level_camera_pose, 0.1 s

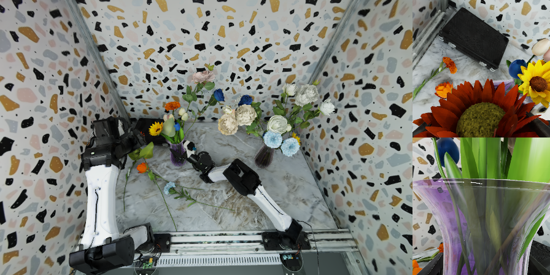R -151 732 558, -79 -33 52, 55 -1 83, 75. L -294 552 439, -2 67 74, 86 -36 35, 79. Camera 881, 1 76 64, 100 -1 0
R462683390421467552555499583075 L426638360498567574586464535079

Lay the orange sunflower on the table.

R462683390421467552555499583069 L425646362506571570585459535074
